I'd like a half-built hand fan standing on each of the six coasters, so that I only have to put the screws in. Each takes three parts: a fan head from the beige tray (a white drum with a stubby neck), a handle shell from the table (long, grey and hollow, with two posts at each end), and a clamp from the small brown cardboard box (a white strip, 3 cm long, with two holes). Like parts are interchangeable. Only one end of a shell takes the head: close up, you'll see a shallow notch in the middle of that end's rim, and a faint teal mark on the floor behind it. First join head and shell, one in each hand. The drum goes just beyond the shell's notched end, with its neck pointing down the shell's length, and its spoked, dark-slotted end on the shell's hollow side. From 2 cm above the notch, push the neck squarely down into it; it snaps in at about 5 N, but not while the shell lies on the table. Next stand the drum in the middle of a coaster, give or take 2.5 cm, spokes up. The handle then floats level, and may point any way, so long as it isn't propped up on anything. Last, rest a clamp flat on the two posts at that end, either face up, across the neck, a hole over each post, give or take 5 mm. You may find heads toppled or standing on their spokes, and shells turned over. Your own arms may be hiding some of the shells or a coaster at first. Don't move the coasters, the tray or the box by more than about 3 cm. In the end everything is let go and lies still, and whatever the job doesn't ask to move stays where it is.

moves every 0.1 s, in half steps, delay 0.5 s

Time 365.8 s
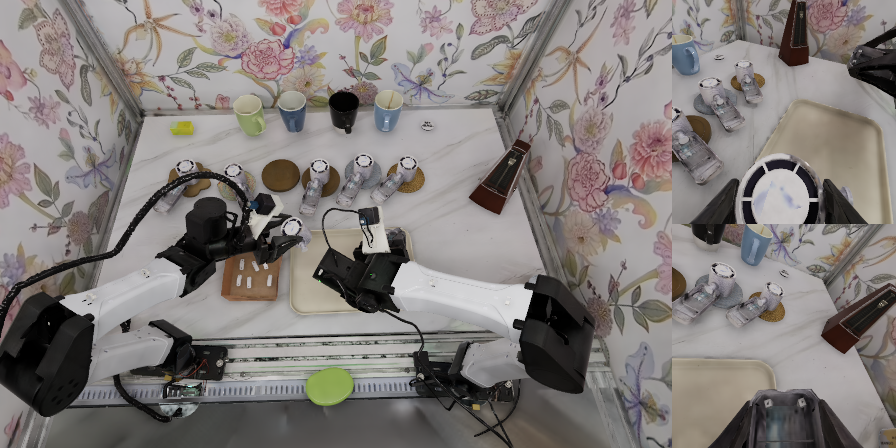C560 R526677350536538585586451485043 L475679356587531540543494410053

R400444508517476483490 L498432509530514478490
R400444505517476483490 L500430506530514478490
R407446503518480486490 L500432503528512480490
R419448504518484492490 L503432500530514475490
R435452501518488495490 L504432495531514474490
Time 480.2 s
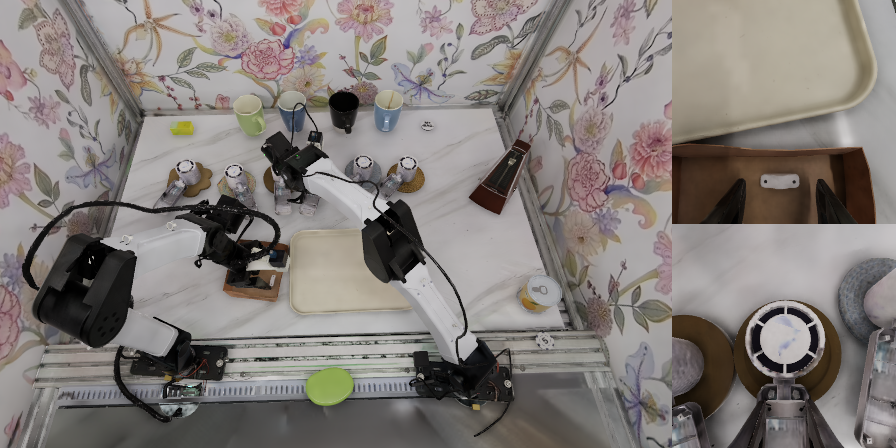C560 R484706406518581556597495476027 L459715340554584492486500401044

R502510504 L503506503
R500508503 L503506503
R500508503 L503504503
R500510500 L502504501
R501508498
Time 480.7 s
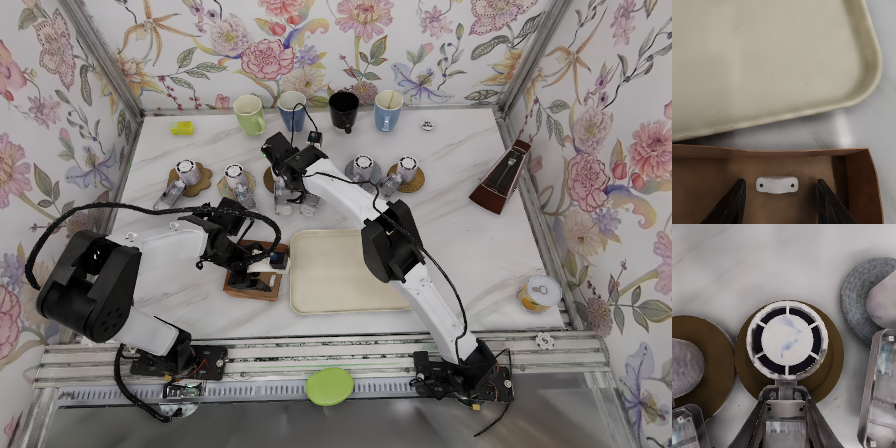C560 R483707406517581556597496476027 L459717340554584492486499401044

R500506497
hold
hold
hold
R498498499500500500514 L500502500499500502460
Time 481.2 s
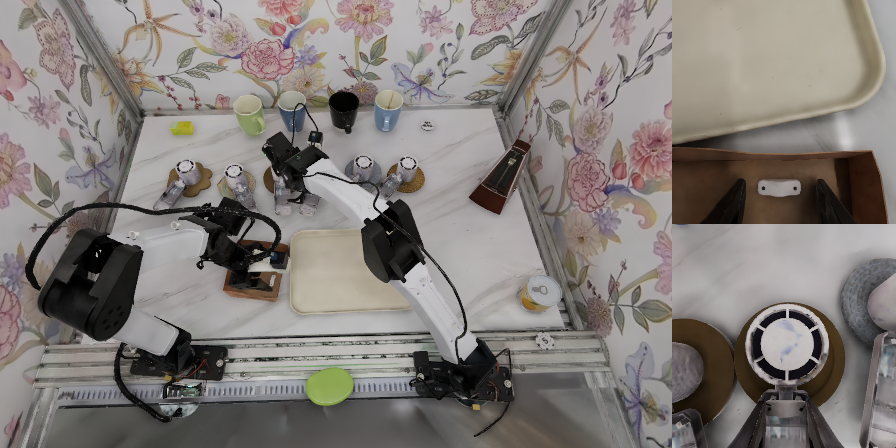C560 R484707407517581556597496476027 L460717340555583492486500401044

R498498499500500500513 L498502499499500502460
R498498499500500500512 L498502496497500503473
L495502496497500503473
L497502497497500503473
L497502497
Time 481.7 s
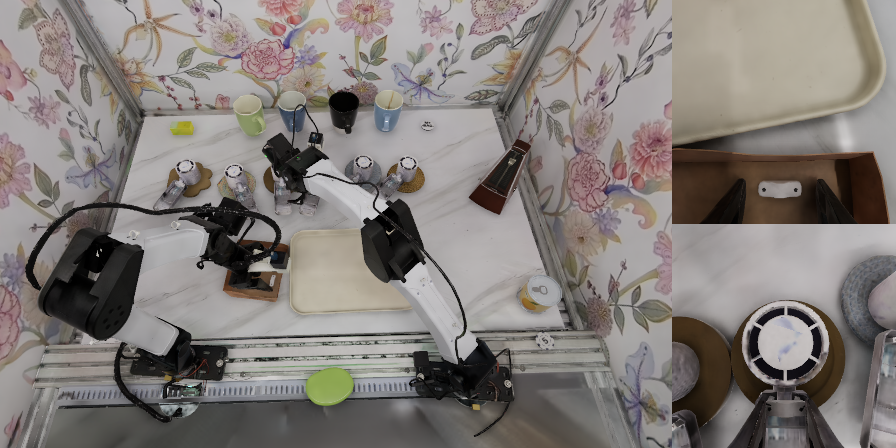C560 R484708407518581556597496476028 L460717341555583492486500401036

L497502497
L497502497
L497502497
L497502497
L497502497
L497502497
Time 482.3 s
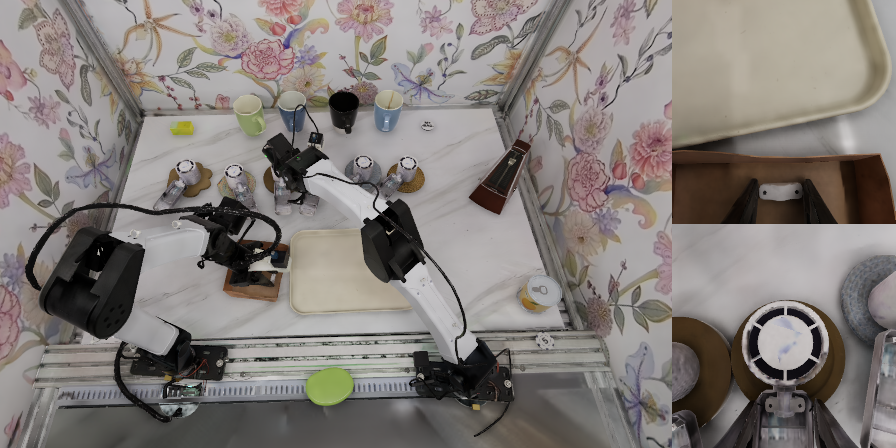C560 R484708407518581556597496476039 L460717341555583492486501401028

L497502497
L497502497
L497502497
L497502497
L497502497
L497502497
L497502497
L497502497
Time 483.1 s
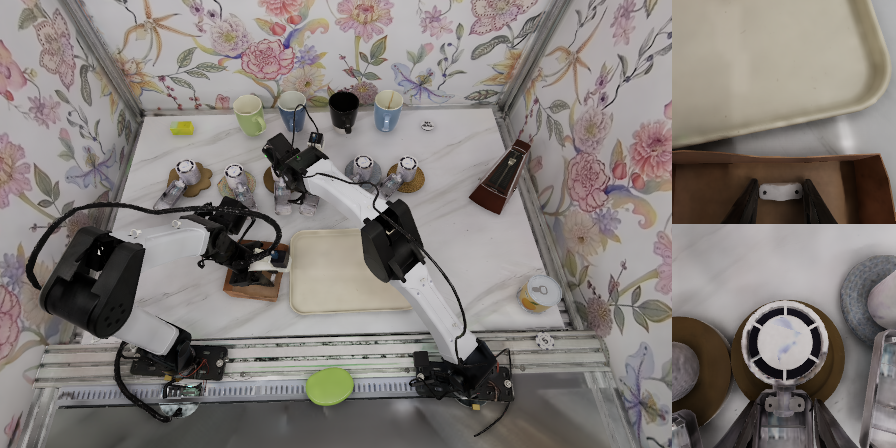C560 R484708407518581556597496476039 L460717341555583492486500401028

L497502497
L497502497
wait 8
R498480499502500501500 L500476500
R497458497503502503500 L500452500
R492430488503496505500 L498420514500492500490
R492414479502490507500 L505390537507482495490
R490428462495474503500 L509392569514468491490
R484424449493462505500 L505412585514456491490
R482428439495452506500 L500440591509448492490
R476438442499446510500 L499450598511444491490
R476452442501442511500 L501446608513444488490
R478460443505442512500 L499444616518442486490
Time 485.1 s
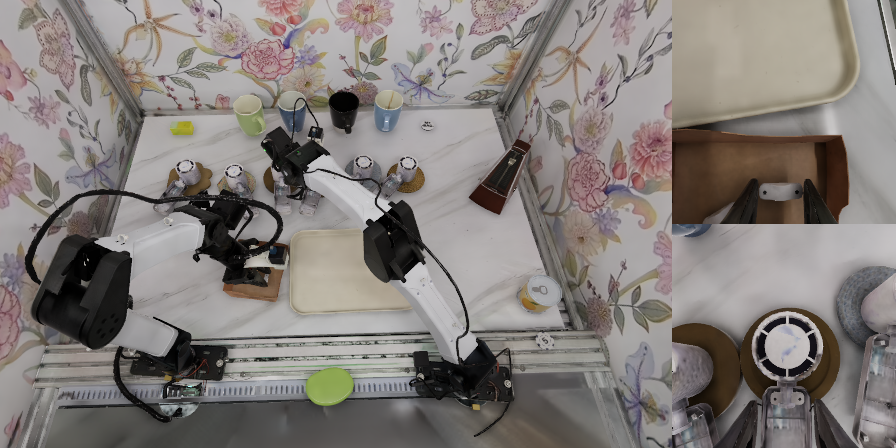C560 R483703406516581556597497476039 L457709340549587490490494401027

R478466441507440514500 L499442622520442486490
R479466439508440515500 L498442621522442484490
R475466438510440516500 L498440621522442484490
R473466437512440516500 L498438623522442484490
R470472437512440516500 L500438625522442484490
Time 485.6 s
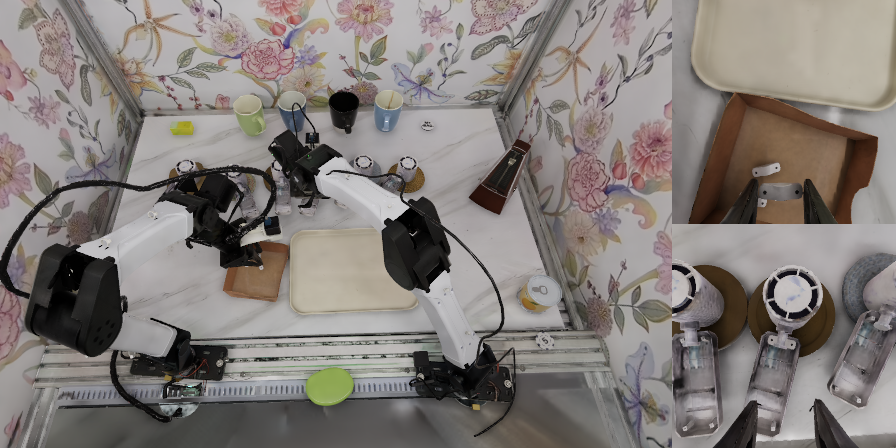C560 R484699394503586551600495502039 L452703350545589502522491403027

R468476437514438515500 L501438623523442486490
R461478442514440515500 L502440622522442487490
R457478443514440515500 L505440622522442487490
R448478447514440515500 L511442621523440489490
R443478450514440515500 L516444618523440489490
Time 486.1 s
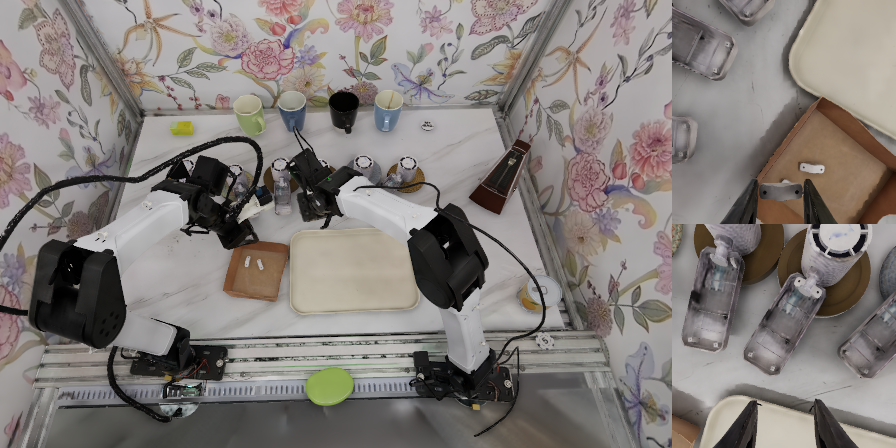C560 R485700380486588546594498533039 L448700363539590517555492417027

R430478455514438515500 L526448616524440491490
R422478458512438513500 L532448616525442493490
R410482463511440512500 L540452612528442493490
R399488470508442509500 L545456606528442493490
R415492481506456508500 L538458590526454491490
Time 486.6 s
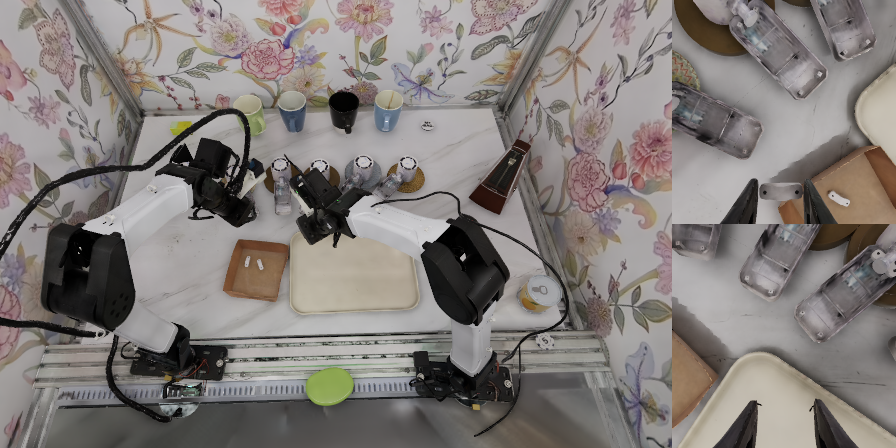C560 R481703368470587540579500561039 L444698376527592528581494441027

R418500478505456507500 L543458588529456491490
R407496472505452510500 L559458578530458487490
R405490472507454514500 L571458570529466485490
R427484474507464514500 L563458558526480483490
R468486482502480510500 L529458552524484484490
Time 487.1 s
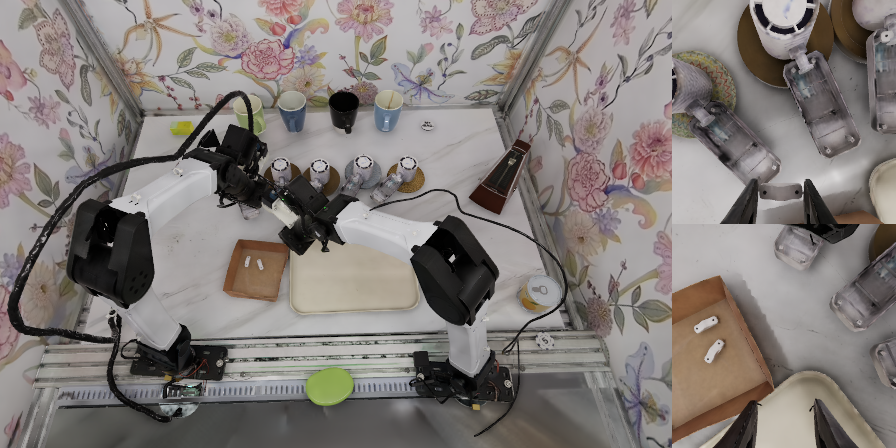C560 R468703362456585531556499583039 L447698388509593536596502471027

R483484495502488507500 L513458549523488486490
R487486499502492507500 L516458549523492486490
R489488498502492507500 L520458547522496484490
R493492496500492506500 L520458547522498484490
R494492498500494506500 L521462545522498484490
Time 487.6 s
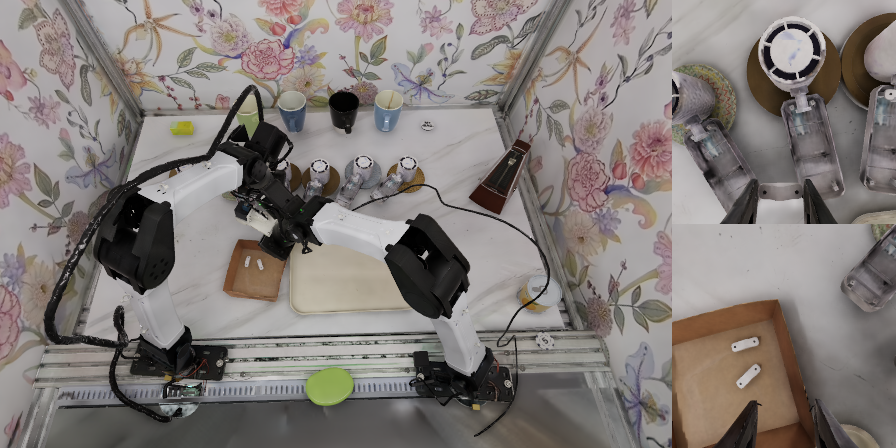C560 R456706358451584522538498592039 L454698393498591541599507489027

R494494500500496506500 L521470537519500487490
R496494502 L517478526515502489490
R499496504 L514484518509502492490
R503498503 L511488509505502494490
L506492505
